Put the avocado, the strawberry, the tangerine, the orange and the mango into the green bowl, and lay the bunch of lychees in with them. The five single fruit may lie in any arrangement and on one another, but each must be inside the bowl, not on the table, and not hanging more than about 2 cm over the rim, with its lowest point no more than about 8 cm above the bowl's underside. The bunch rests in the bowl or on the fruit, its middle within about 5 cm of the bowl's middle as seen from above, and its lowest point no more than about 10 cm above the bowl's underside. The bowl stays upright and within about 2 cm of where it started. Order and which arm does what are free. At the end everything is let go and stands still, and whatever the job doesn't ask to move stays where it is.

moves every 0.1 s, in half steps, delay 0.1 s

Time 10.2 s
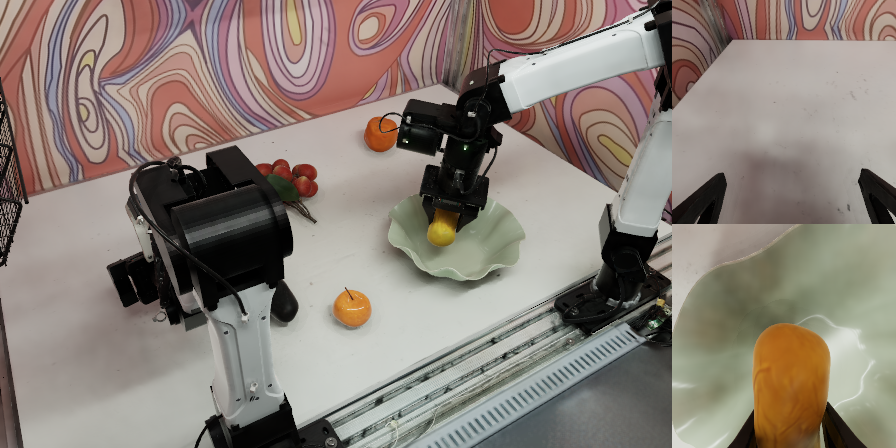C540 R546651425494599515596510473041 L427650404441542569577503564095

R493524498502502506500
R498526497
R499528496
R499528496
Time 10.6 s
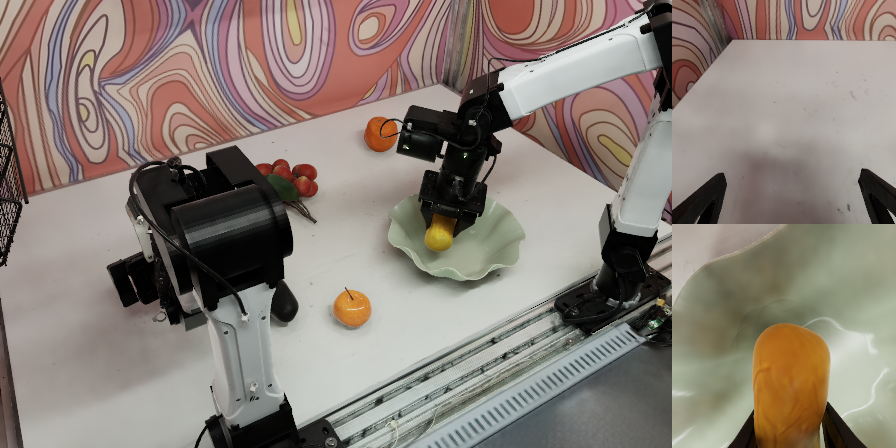C540 R546654425492599515596512474041 L427650404441542569577503564095

R499522496
R500516497501504502528
R500512497501504502527
R502510496500502500516
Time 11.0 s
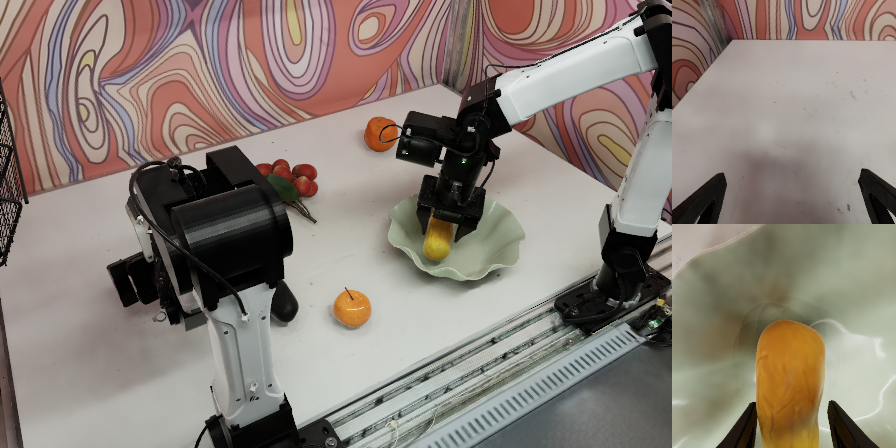C540 R545656425492598515596512473060 L427650404441542569577503564095

R504510495
R505510496
R505508496
R503506498
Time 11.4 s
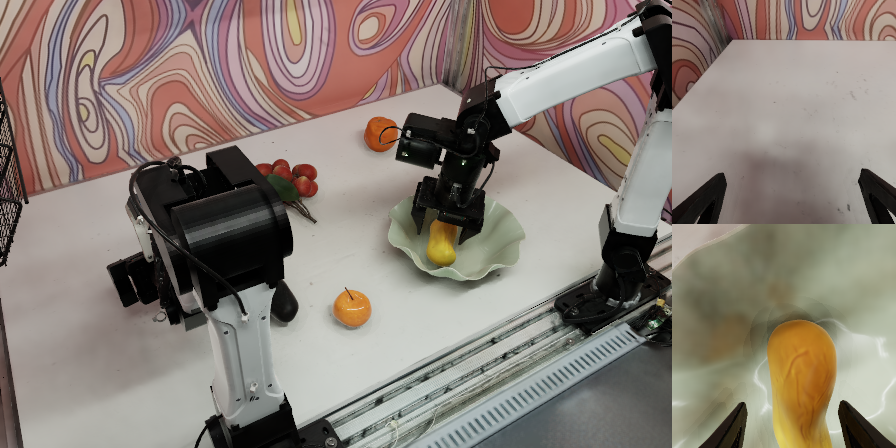C540 R545657425492598515596512473068 L427650404441542569577503564095

hold
hold
hold
R506454498
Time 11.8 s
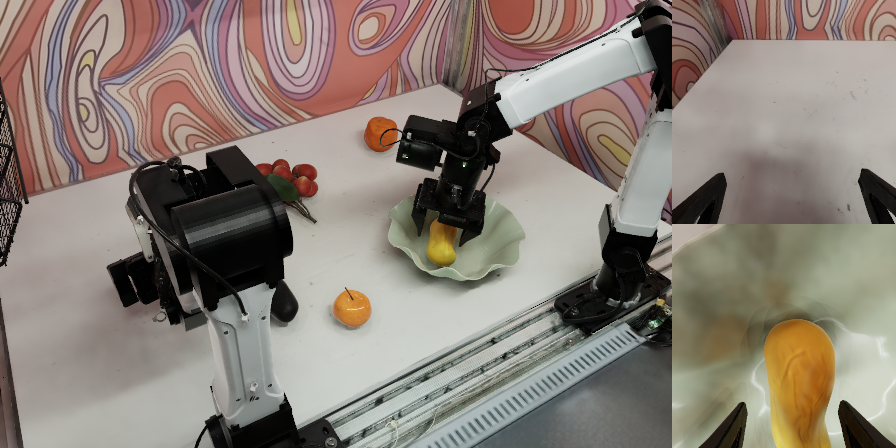C540 R545657425492598515595512473068 L427650404441542569577503564095

R510406497
R505372524502488503500
R499356550505476506500
R502396570507468502507
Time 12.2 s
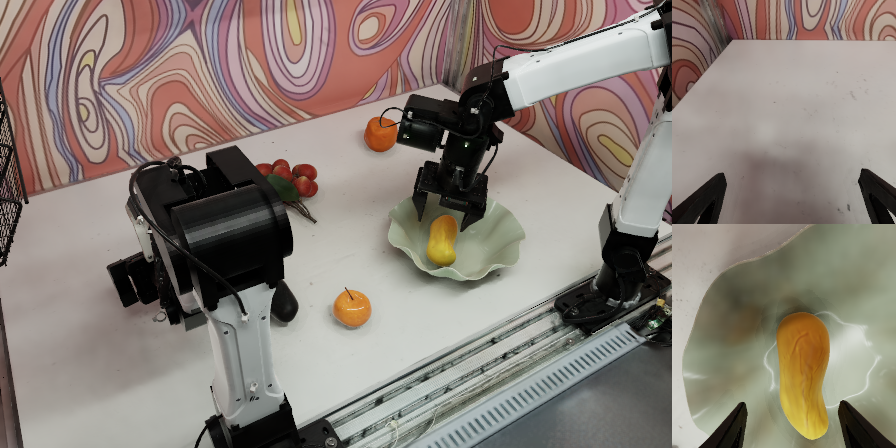C540 R544646426490598516596514475068 L427650404441542569577503564095

R506438580505464496507
R502466578504460495500
R495480554500466497500
R484484556503466500500
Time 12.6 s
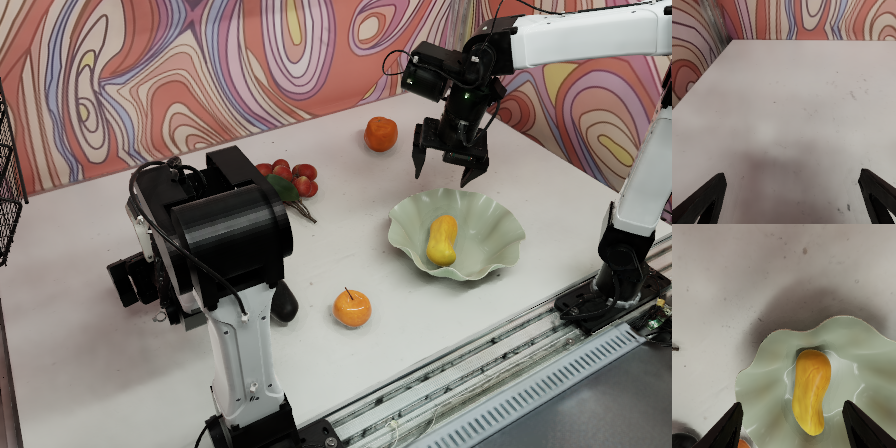C540 R545636440488597519598515486074 L427650404441542569577503564095

R479482563502464503500
R470480581505462506500
R472480567506470508500
R470482567507468510508
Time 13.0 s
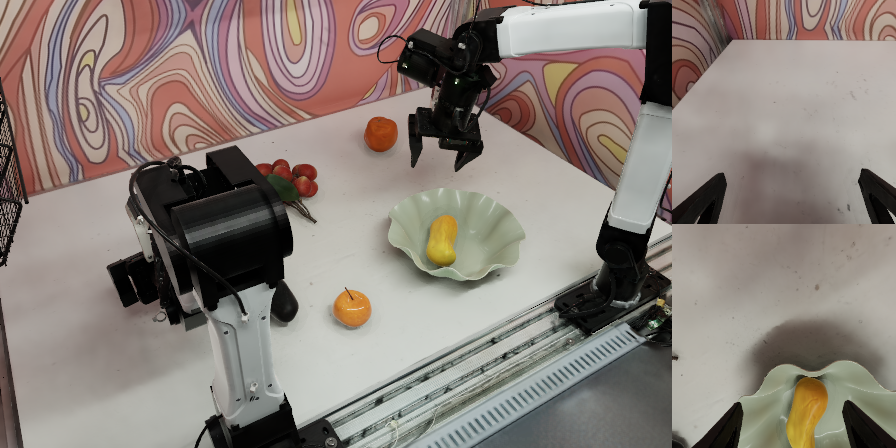C540 R544636450488597519599513498074 L427650404441542569577503564095

R468482571509466509508
R461480588510464510500
R468482575510472510500
R469480572510470510500
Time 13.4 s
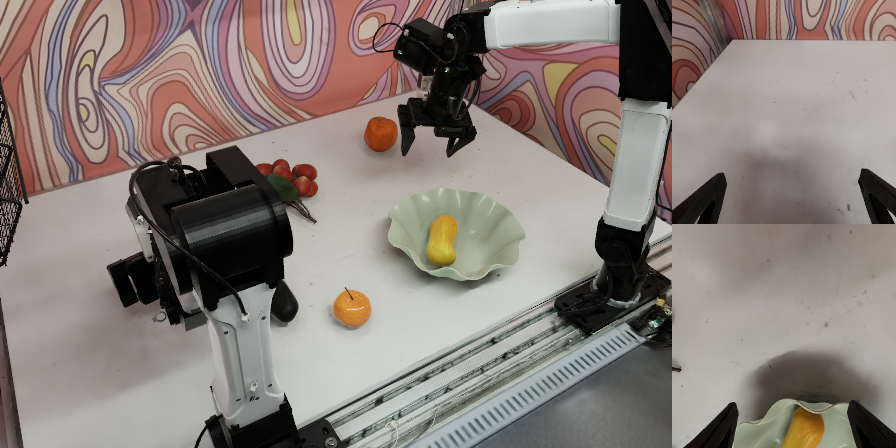C540 R541637461486597520599512511081 L427650404441542569577503564095

R465480575511466509500
R460478591514464509500
R468480575513472511500
R470480574513470511508
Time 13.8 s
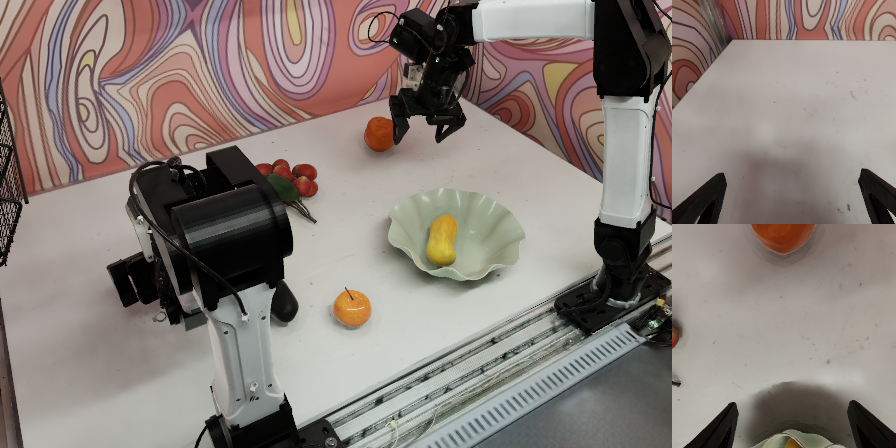C540 R539637472483596522597511523081 L427650404441542569577503564095

R468478578514468509508
R462478597517466510500
R469480577514472509500
R471484576515472507500
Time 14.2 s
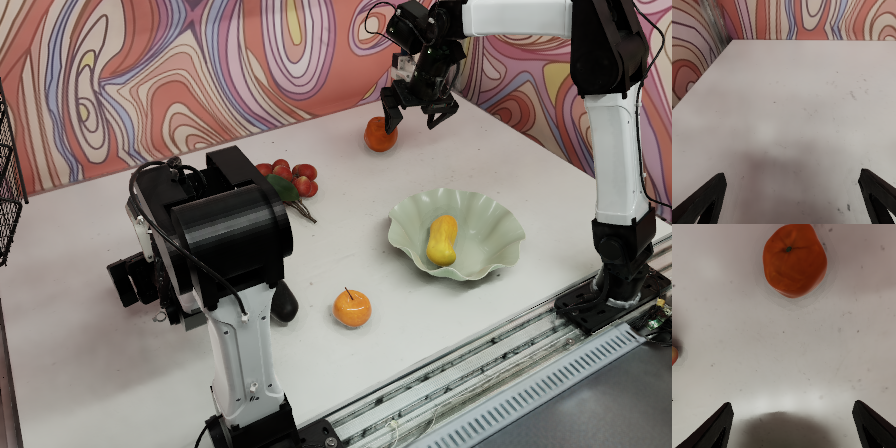C540 R536638484481595525593510535088 L427650404441542569577503564095

R468482578516470505500
R465482588519468506500
R475484575515472507500
R479494560514474505506
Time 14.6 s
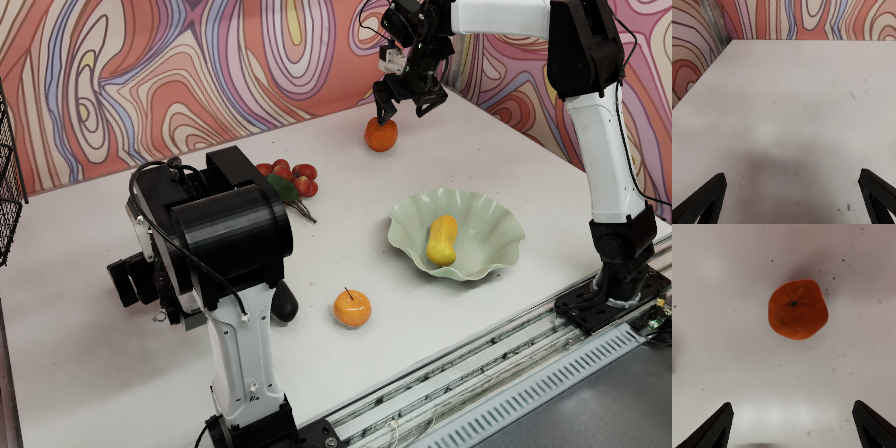C540 R533639495479594528589506545088 L427650404441542569577503564095

R477494549515476507506
R473496544513478508500
R475494543513482508500
R475490543511484509500
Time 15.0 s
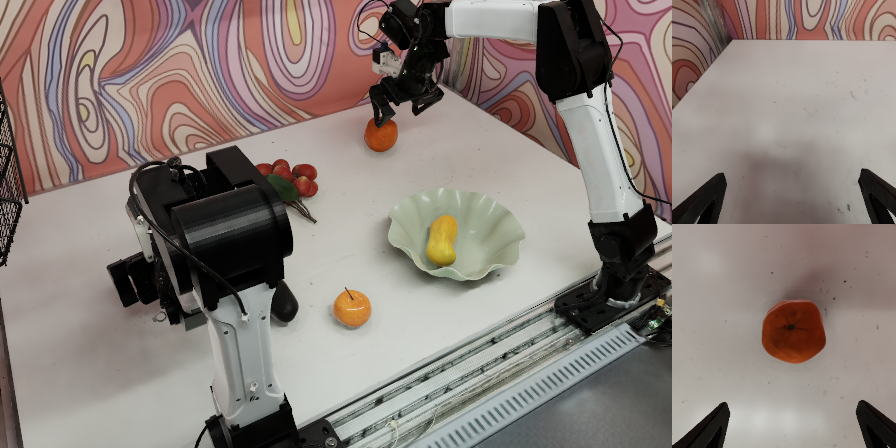C540 R532642500479593529584502554094 L427650404441542569577503564095

R478486541513486511500
R478484538513488511500
R480484537513488511500
R482486536510490510500
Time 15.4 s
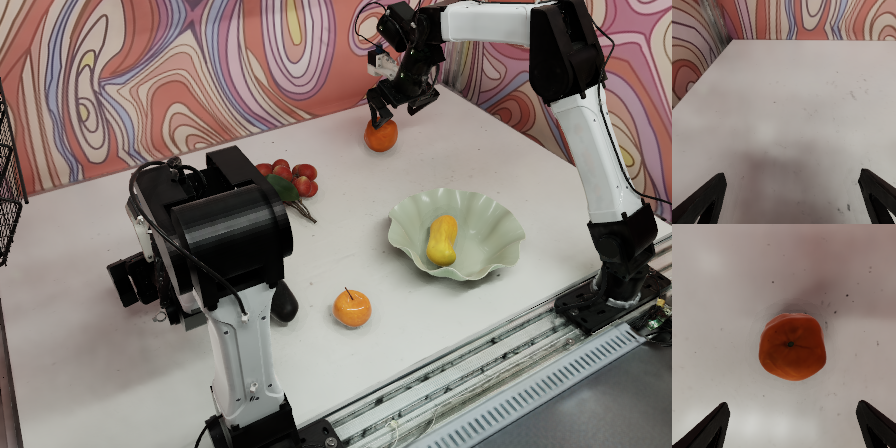C540 R531644503478593531582500558094 L427650404441542569577503564095

R482486536510490510500
R484482532510492510500
R484478526508494511500
R484474522508494511500
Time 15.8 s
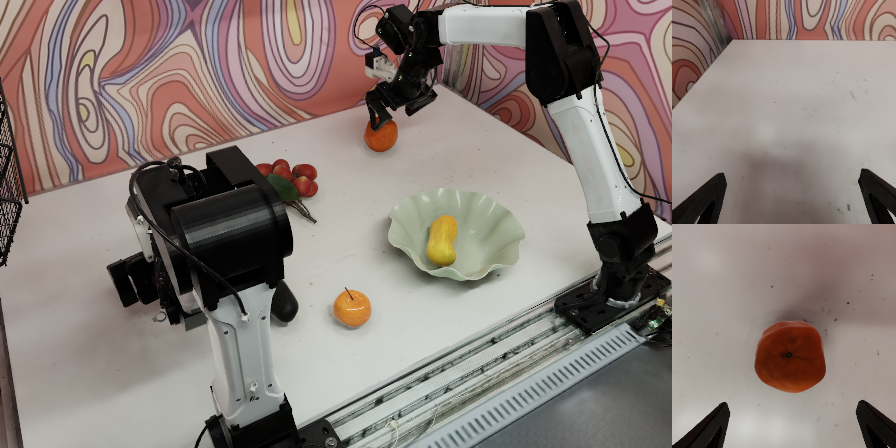C540 R530646505478592532580499560094 L427650404441542569577503564095

R485474521508496511500
R485476521505496511500
R485476521505496511500
R487478517505496511500
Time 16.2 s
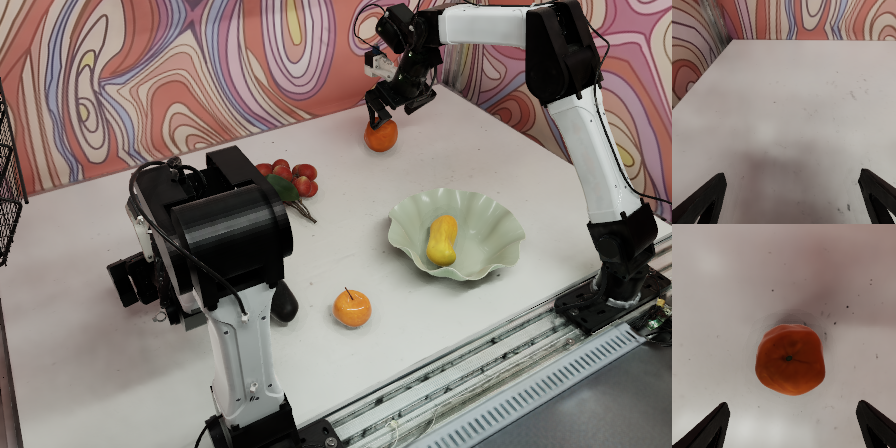C540 R529645506477592533580499560094 L427650404441542569577503564095

R493486510503498508500
R495496504
R497498500
hold
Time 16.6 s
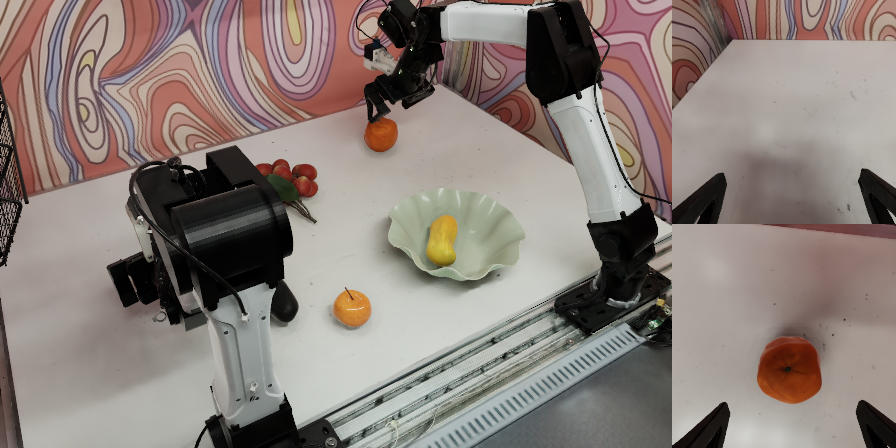C540 R528643508473590534579501561094 L427650404441542569577503564095

hold
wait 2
R496526505
R494548509
R494566512
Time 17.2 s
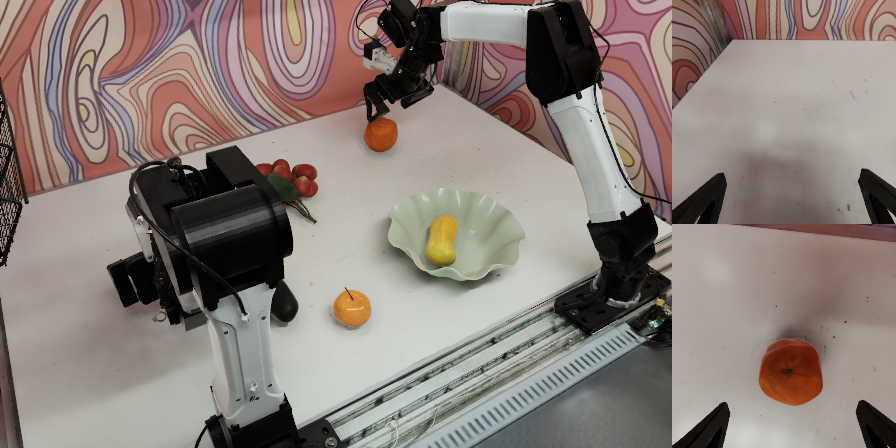C540 R528643509472589535579501561094 L427650404441542569577503564095

R498570507
R498566507
R498552507
R496544508
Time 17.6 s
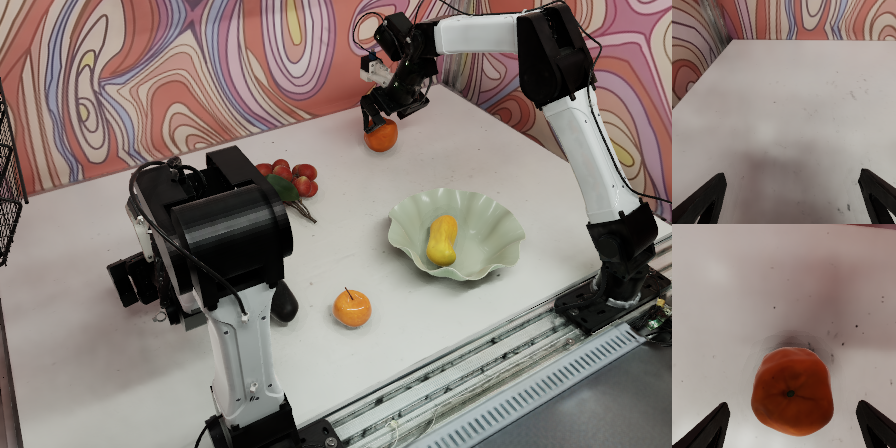C540 R526651510472590535579501561094 L427650404441542569577503564095

R498544504
R501542502
R502540499
R503540498
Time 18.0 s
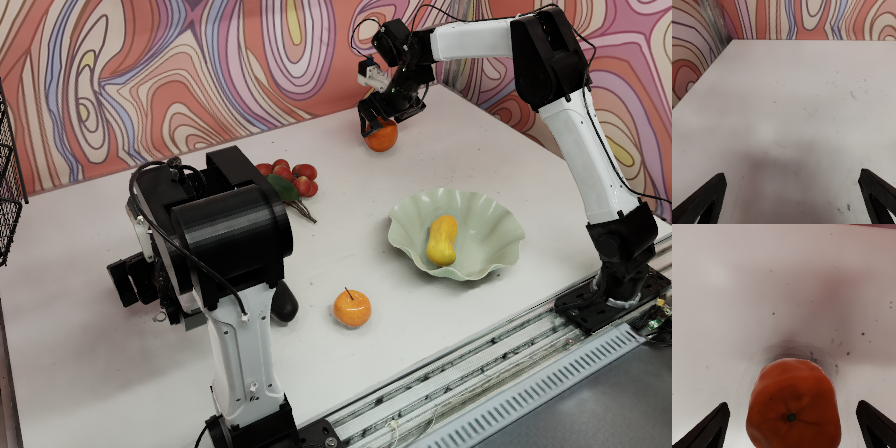C540 R525654512471589535579501561094 L427650404441542569577503564095

R503542498
R503542498496500495500
R505536496496500495495
R506530495496500495495
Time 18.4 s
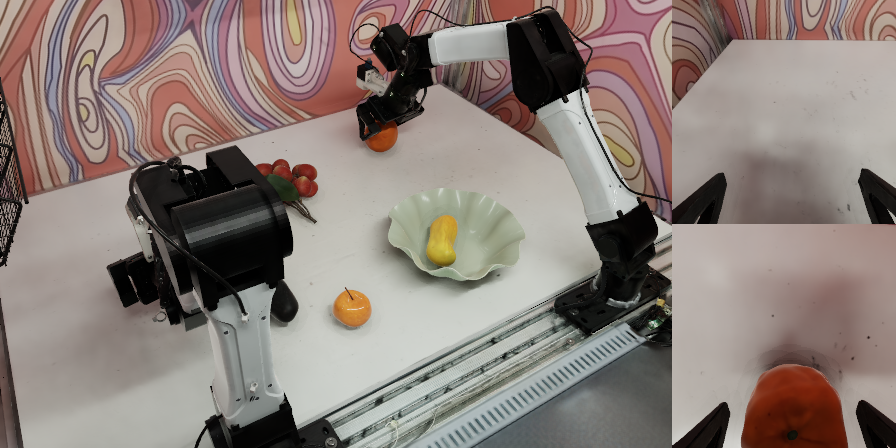C540 R525656512471589536579501561093 L427650404441542569577503564095

R506524495496500495492
R507524492495500496492
R507524492495500496492
R507522492495500496492
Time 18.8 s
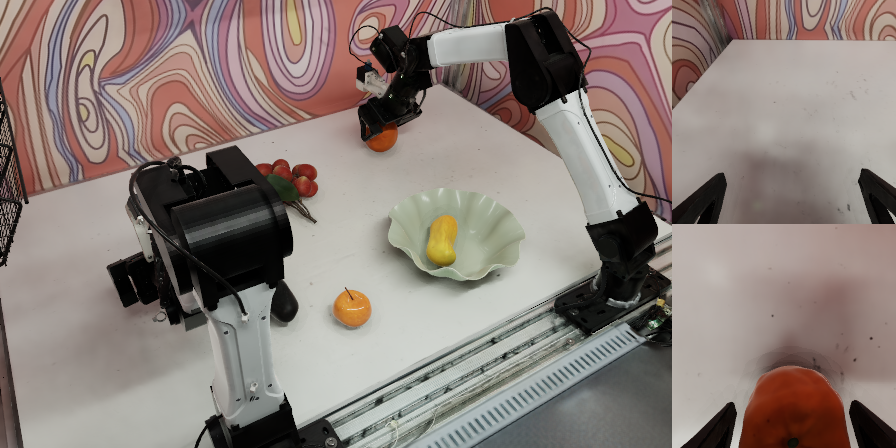C540 R525657512471589535579501561083 L427650404441542569577503564095

R506516495498500497492
R503508498499500498492
R502502499500500500492
R501498502500500500492
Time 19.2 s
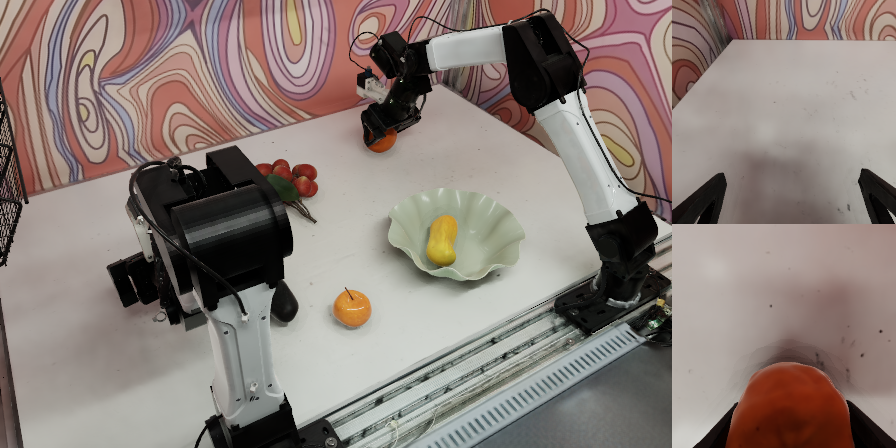C540 R525660511473590534579501561072 L427650404441542569577503564095

R501498502500500500492
R501498502500500500492
R501496502500500500495
R500498500500500500506
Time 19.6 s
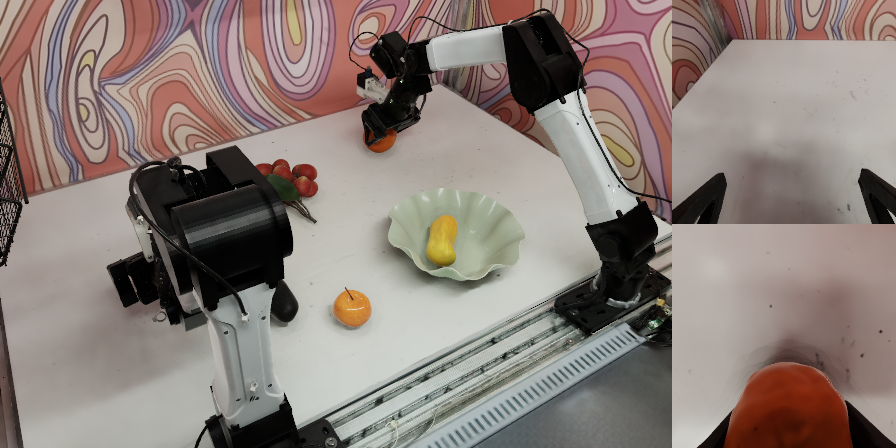C540 R525660511473590534579501562069 L427650404441542569577503564095

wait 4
R507466492
R513434483
R524394462500488500500
R533356444500476500500
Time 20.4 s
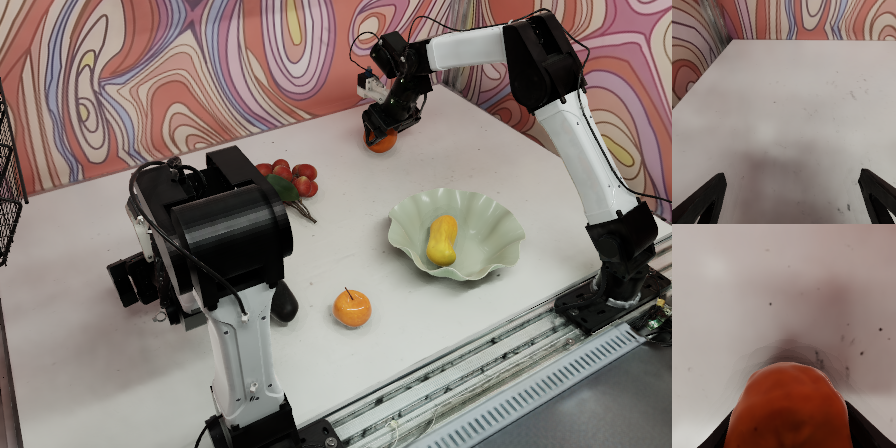C540 R526659510474591532579501562069 L427650404441542569577503564095

R524364455504478502500
R529374432504472502500
R536400407500468500500
R542428388496466498500
